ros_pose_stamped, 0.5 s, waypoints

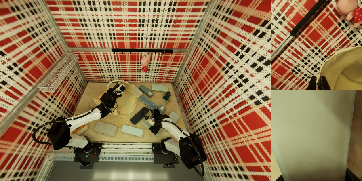R 150 -241 29, 3 7 -100, 75 -66 -2, 66. L 395 82 338, 98 -16 8, -6 -70 -71, 5. Camera -121 -65 895, 64 0 -77, 1 -100 1
right_pose: {position: {x: 0.1504, y: -0.2406, z: 0.0288}, orientation: {x: -0.911, y: -0.410, z: -0.030, w: 0.025}}
right_gripper: {position: 0.0655}
left_pose: {position: {x: 0.3952, y: 0.0824, z: 0.3384}, orientation: {x: -0.603, y: 0.312, z: -0.698, w: 0.227}}
left_gripper: {position: 0.0046}

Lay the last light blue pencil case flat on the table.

right_pose: {position: {x: 0.1436, y: -0.2470, z: 0.0205}, orientation: {x: -0.917, y: -0.399, z: -0.019, w: 0.017}}
right_gripper: {position: 0.0799}
left_pose: {position: {x: 0.3953, y: 0.0797, z: 0.3307}, orientation: {x: -0.611, y: 0.317, z: -0.691, w: 0.221}}
left_gripper: {position: 0.0000}
